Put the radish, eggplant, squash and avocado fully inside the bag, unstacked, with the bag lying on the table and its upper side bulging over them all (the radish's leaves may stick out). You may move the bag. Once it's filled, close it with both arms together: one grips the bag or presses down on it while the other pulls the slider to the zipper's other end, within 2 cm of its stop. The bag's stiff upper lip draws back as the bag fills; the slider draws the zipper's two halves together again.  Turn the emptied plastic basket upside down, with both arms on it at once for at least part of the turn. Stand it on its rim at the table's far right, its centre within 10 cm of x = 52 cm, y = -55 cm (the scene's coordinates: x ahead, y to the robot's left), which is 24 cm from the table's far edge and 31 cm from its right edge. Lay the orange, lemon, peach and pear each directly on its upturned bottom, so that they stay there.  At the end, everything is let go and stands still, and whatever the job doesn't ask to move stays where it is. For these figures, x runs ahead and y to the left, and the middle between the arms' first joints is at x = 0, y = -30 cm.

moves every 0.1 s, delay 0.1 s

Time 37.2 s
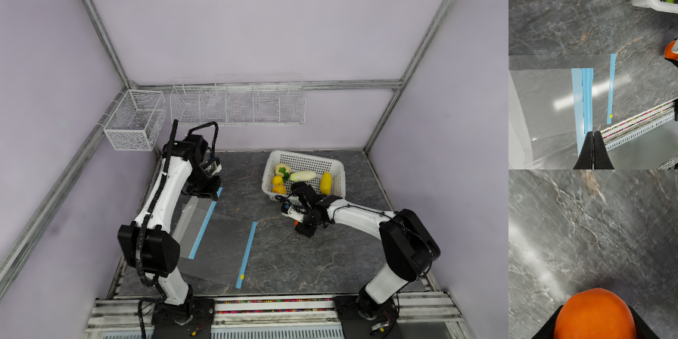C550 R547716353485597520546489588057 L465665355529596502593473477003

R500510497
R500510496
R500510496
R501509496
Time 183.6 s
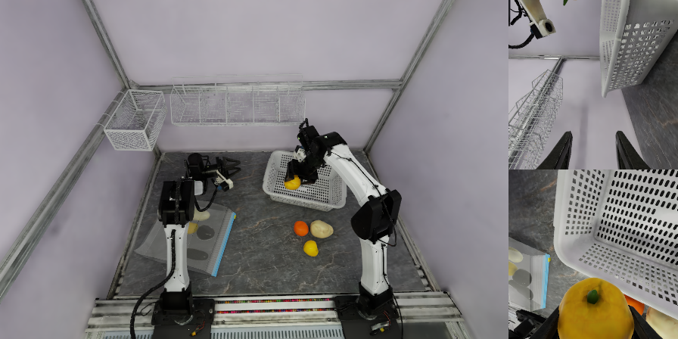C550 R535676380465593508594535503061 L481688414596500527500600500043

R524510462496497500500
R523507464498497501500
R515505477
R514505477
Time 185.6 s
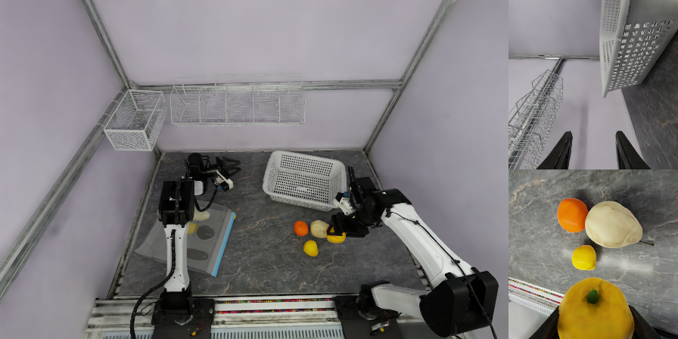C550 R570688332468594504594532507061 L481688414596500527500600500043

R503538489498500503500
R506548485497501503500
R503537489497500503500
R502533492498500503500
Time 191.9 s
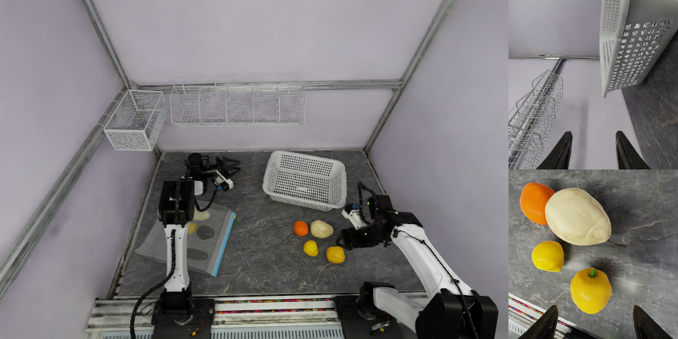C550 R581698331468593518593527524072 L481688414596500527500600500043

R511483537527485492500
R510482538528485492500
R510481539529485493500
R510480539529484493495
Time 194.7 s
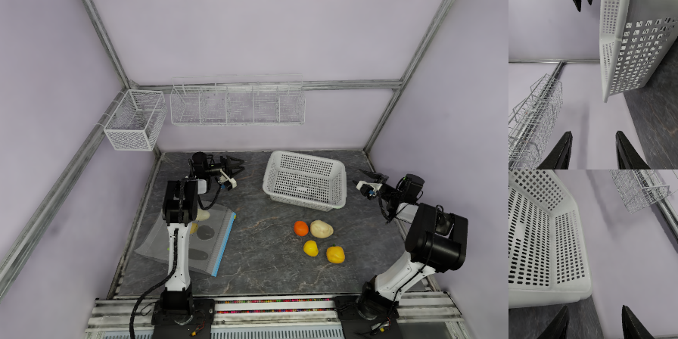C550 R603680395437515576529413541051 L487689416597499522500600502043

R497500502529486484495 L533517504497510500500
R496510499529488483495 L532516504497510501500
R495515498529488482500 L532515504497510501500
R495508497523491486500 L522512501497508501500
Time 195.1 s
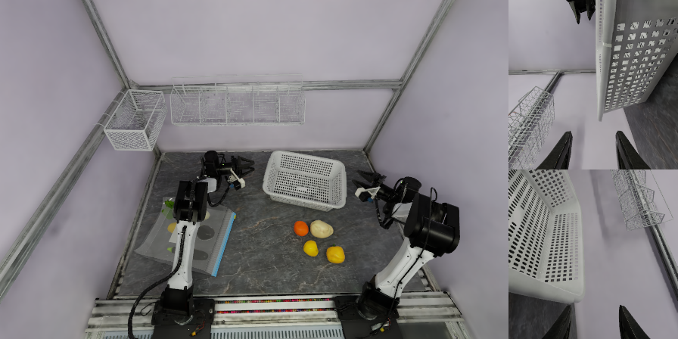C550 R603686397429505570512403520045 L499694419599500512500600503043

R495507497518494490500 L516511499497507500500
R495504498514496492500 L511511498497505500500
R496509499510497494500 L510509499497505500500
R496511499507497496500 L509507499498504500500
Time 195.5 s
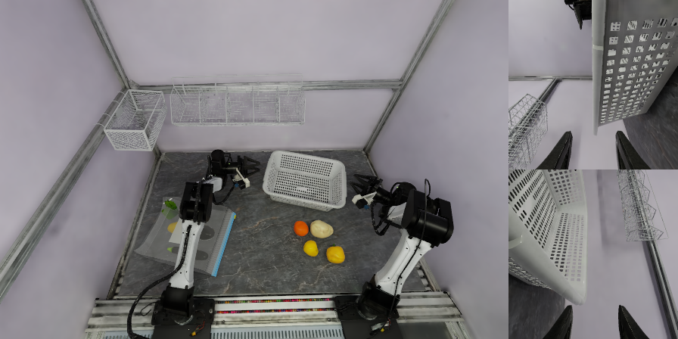C550 R603690398426502568505401509045 L503696419600500508500600502043

R495509499506497497500 L510505498498504500500
R495507499505498497500 L510505498498504501500
R495506499505498498500 L508506498497504501500
R496506499504498498500 L507506498497504501500
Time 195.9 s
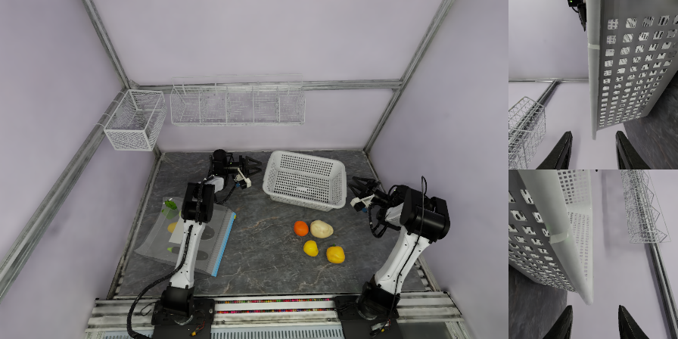C550 R603694398426501567503400505045 L506696419600500506500600502043

R496507499504498498500 L507508498498503500500
R495507499503498499500 L507509498498503500500
R495504499503498499500 L506508497498503500500
R496501499502498499500 L505505497499503500500
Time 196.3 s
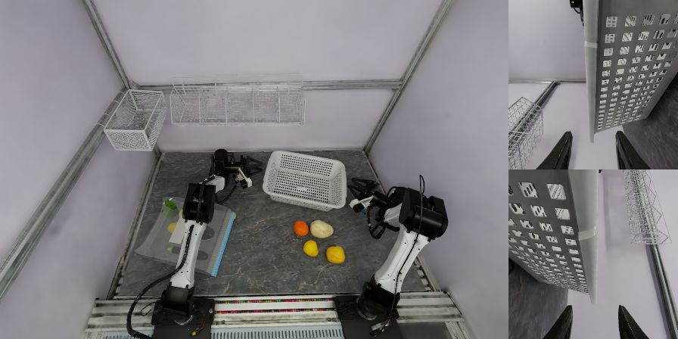C550 R603696398426501567502400503045 L507697420600500505500600501043

R496499498 L504502497
R496498498 L503501498
R496499498 L503502498
R496499498 L503503498
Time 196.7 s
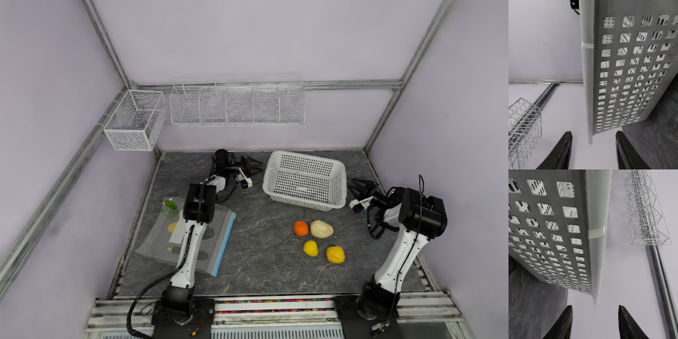C550 R603697398426501567501400503045 L507698420600500504500600501043

R497499498 L502502498
R497499499
R497499499
R498500499
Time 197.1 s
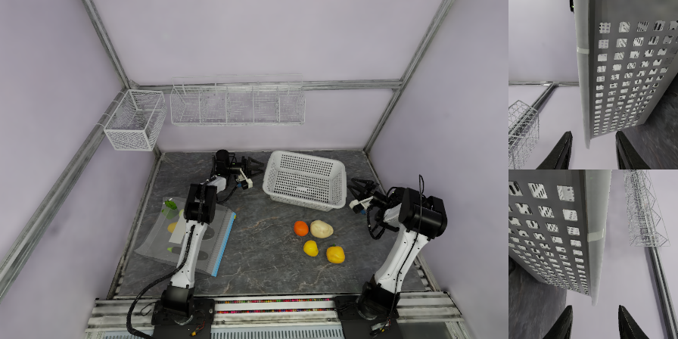C550 R603696398425501566500400501045 L508698419600500502500600500043

R498500499
R498501500
R498501500
hold
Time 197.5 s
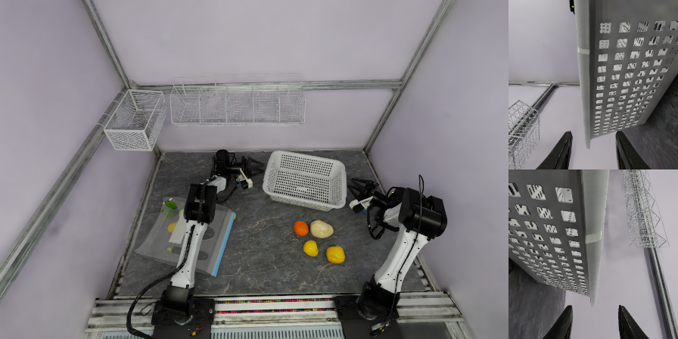C550 R602696398425500566500400501045 L508698419600500502500600500043

hold
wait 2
R495501500500496500500 L505500499500502500500
R490501501500493500500 L509500498500504500500
R488501502500490500500 L512501496499506501500
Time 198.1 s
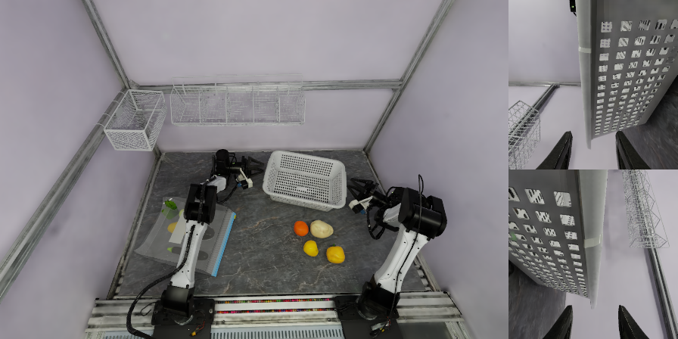C550 R601696398423500564501400502045 L508697420600499501501600502043

R491500503500492500500 L510504495498505501500
R493500503500493500500 L510506495497505501500
R494500502500493500500 L508506496497504501500
R492501503500492500500 L509507496497505501500
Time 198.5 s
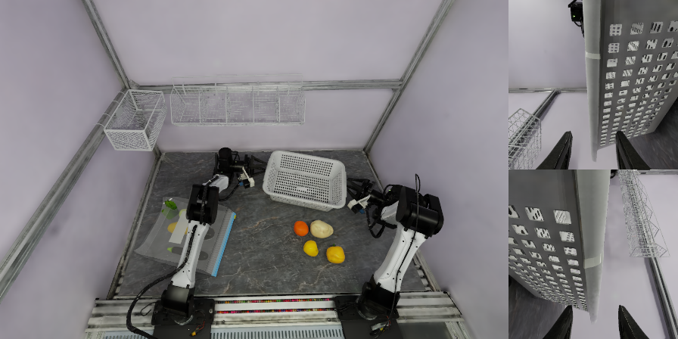C550 R598696398419500558501400502045 L511697419600499497501600503043

R491501503500491500500 L509506495496505501500
R492500502500492500500 L509505495497505501500
R496499502500495500492 L506506496496503501492
R499499501500498500492 L504506497496502501492
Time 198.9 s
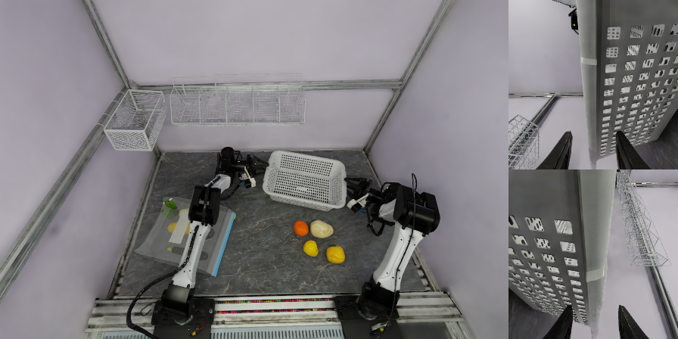C550 R595697398414500551501400502043 L514697418600500492501600504041

R501500501501499499484 L501506499496501501484
R501500502501499499484 L501505499496501501484
R501500502501500499484 L501505499497501501484
R501500502501500500485 L501505499497500501486
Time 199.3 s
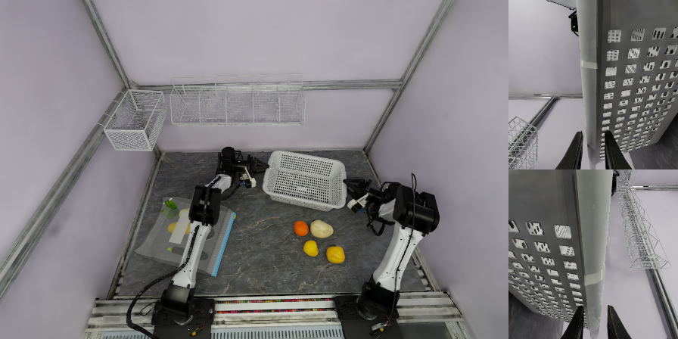C550 R595696398413500550501400502019 L514697418600500491500600502017

R501500502500500500487 L501505499498500500488
R501500502500500500491 L501504499498500500491
R500500501499500500493 L501506499498500500493
R500500500499500500495 L501506499499500500495
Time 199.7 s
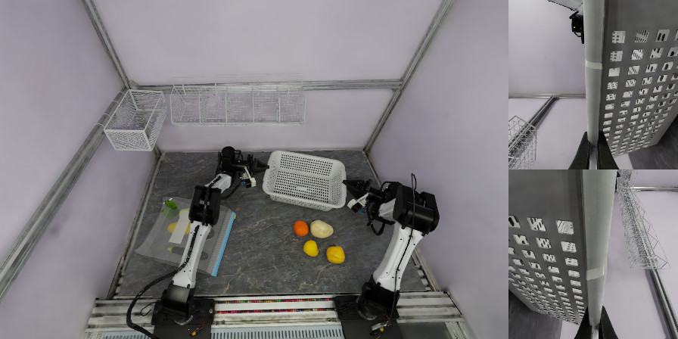C550 R595696399413500550500400501008 L514697418600500491500600501008

R500500500499500500495 L501506499499500500495
L501506499
L501505499
L500506499
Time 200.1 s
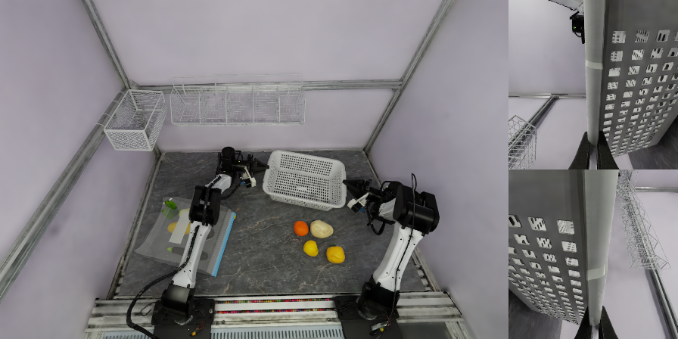C550 R595696399413500549500400501008 L514697418600500491500600501008

L501506499
L500505499
L500505499
L500505499
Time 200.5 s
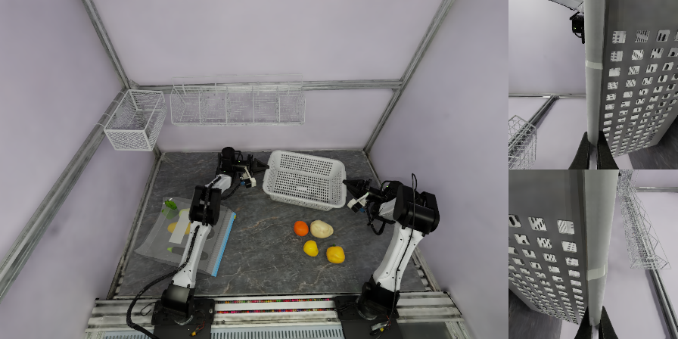C550 R595696399413501549500400501008 L514697418600500491501600501008

L500505499
L500505499
L500505499
L500505499
L500505499
L500505499
R499487497498501502493 L500492496497500501493
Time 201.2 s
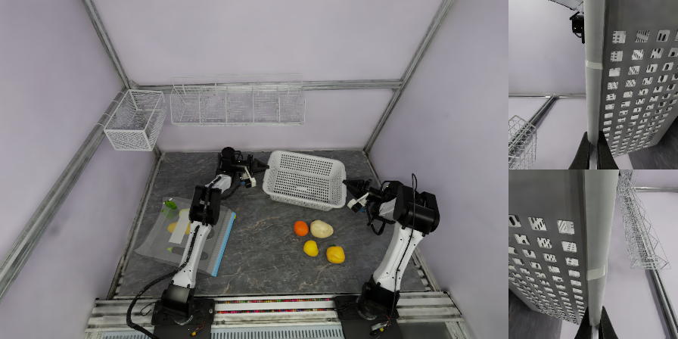C550 R595696399413501550500400501008 L514697418600500491501600501008

R498475494496502503493 L499479494495500501493
R497470489490503507493 L498475488487500502492
R497468487484504511493 L498470485480500502492
R498469487481505513493 L498467484476500503492
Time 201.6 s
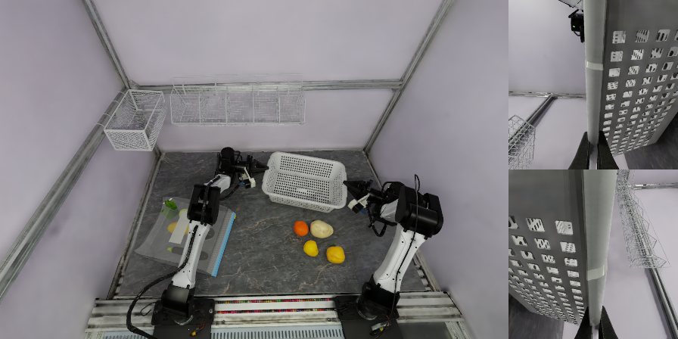C550 R594693395414501551503400507008 L513696415600500491499600494008

R499472488480505514493 L498466484474500503492
R500475493479504515493 L500466489472500503492
R501478497479504515493 L500465493471500503492
R501481501479503515493 L501466497470499503492
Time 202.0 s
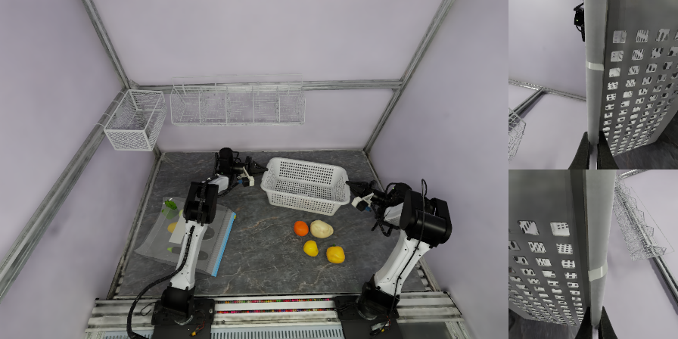C550 R593686390416501554518406530007 L512692410600500491497595468008

R501485502478502516494 L501467498469499503492
R501488502477501516494 L502468500468499504492
R501490502477500517494 L502469500468499504492
R501490501477500517494 L501472500468500504492
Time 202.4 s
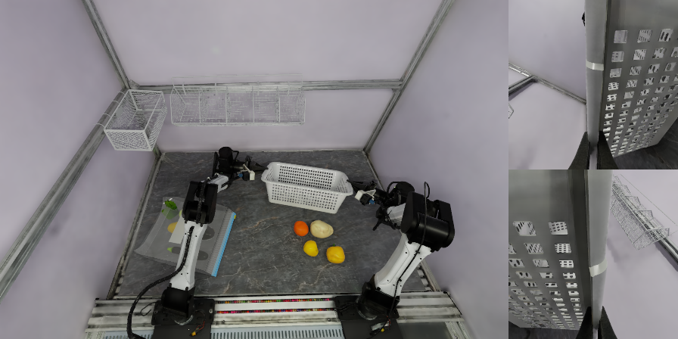C550 R593684390417501556531417547007 L512690409600501491495584447008

R500491501477499517494 L501475500468500503492
R500493501478499517494 L501477500468500503492
R500494501478499516494 L501479499469500503493
R500495502480499515493 L501481499471500503493
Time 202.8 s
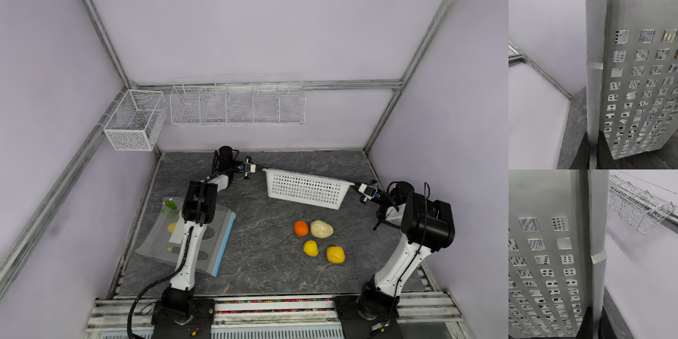C550 R593685390417501556545442568007 L512690409600501491492560421007

R501496502480499515493 L501482500472500503493
R501496502480500516493 L501480500473500503493
R501497502480500516493 L502479501473500502493
R501497503479500516493 L501478501474500502493
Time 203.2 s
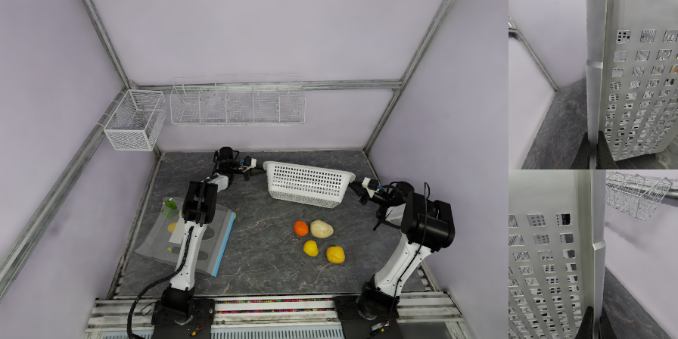C550 R593685389417501556552462577007 L512691409600502491491538408007

R501498503479499516493 L501477501475500502493
R501498503479499516493 L501476501476500502493
R501498503478499516493 L501475501477500502493
R501499503478499516493 L501476501477500502493
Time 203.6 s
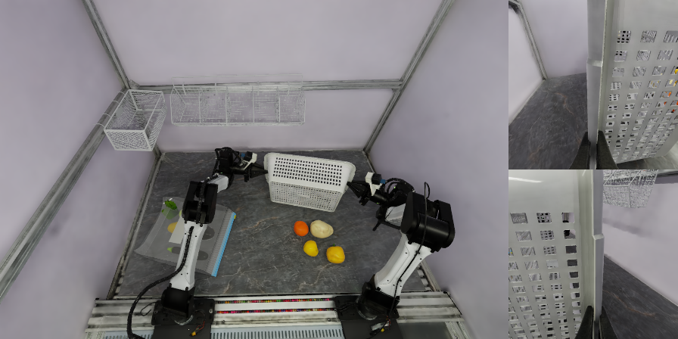C550 R592684389417501556556489582007 L512691408600502491491510401007

R501501503477499517493 L501476501477500502493
R501503503476499517493 L501478500476501502493
R501505503476499517493 L501480500477501502493
R501508503476499517493 L501482500478501502493
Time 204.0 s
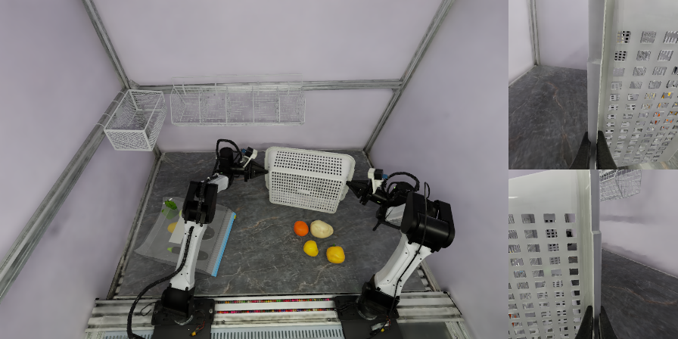C550 R592684389417501556555515582007 L512692409600502491492482402007

R501511503476500517493 L501483500478501502493
R501514504476500517493 L501484500478501501493
R501515503476499517493 L501486500478501501493
R501518503476499517494 L501487500479501501493
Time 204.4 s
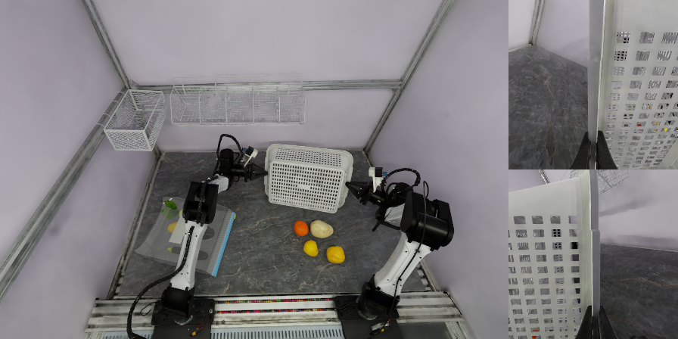C550 R592686389417501556551543575007 L512695409600502491493454412007

R501519503477500517494 L501487500480501501493
R502520504478500516494 L502487502482501501493
R503520504479500516494 L504488503482501501493
R505519505480501515494 L505487505482499500493
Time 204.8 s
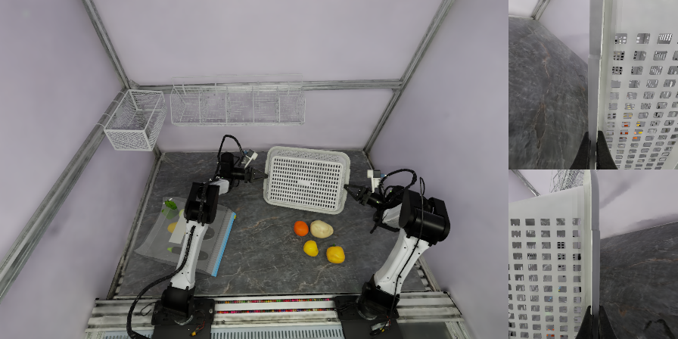C550 R593691389417501556542568561007 L512700408600502491495429429007

R507517507481502515494 L507487507482496500493
R509512508483504514494 L510483510484493499493
R510509510484505514493 L511480512485489499493
R511504511485507514493 L513474515486486498493
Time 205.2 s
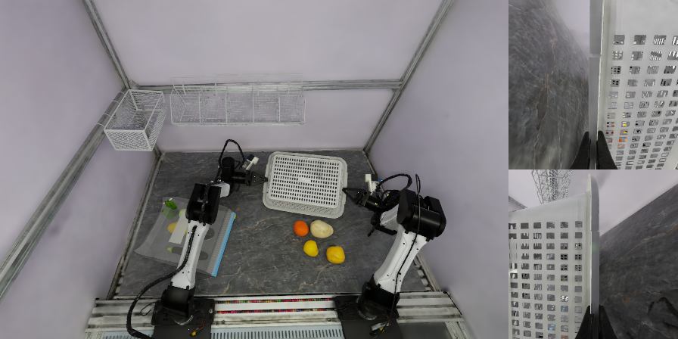C550 R594698390419502558531586541007 L513707408600502492498413452007

R511502512486508513493 L513471519486482498493
R512500513486509514493 L514470520485479497493
R514500513486510515493 L515470521484478497493
R514500513485511512493 L516470522484477499494
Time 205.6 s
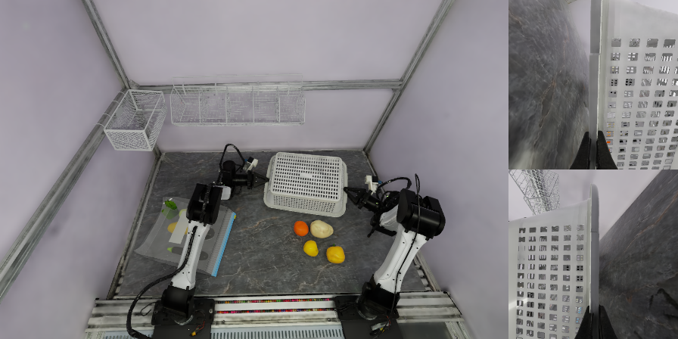C550 R595698392422501563521595524008 L515708409600502503503405469007

R514500513484511510493 L516469523485476501494
R513500512483511506493 L515468524486474504504
R513496512483512502493 L515466524487474507500
R513494512488511493505 L514464523497475511506
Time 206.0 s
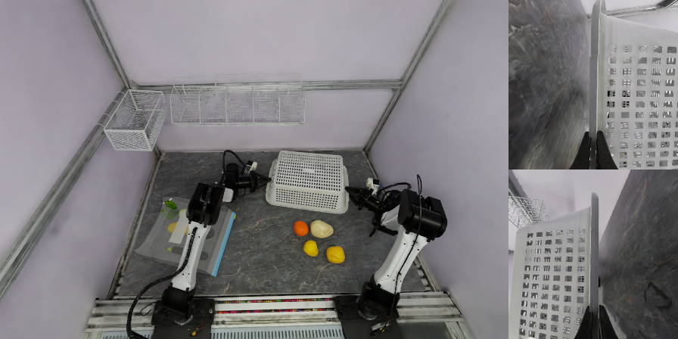C550 R598701394428507569511599501008 L517710411598510520511401492007

R513492512495509484500 L513460521506478515500
R512495514501506477507 L510460520515482518508
R512497516504503472500 L508460519520486521500
R509504516506499469509 L506465519523490522509
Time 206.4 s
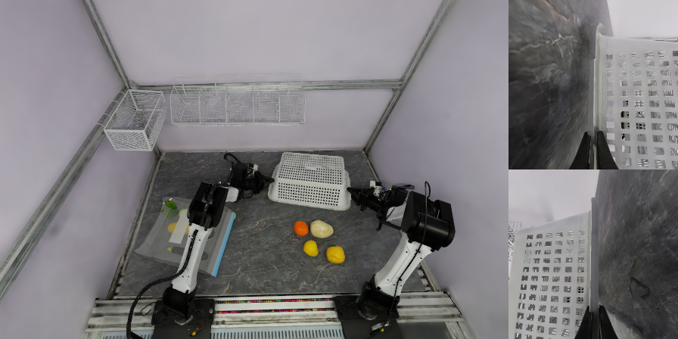C550 R602704395438527574519596480007 L521715414587532537532405505008

R507508514506497468514 L504470519523493524500
R505510513506494470500 L502475518521497523514
R504509512506492473496 L501479517518500521500
R503504514507491476489 L500482514515501518495
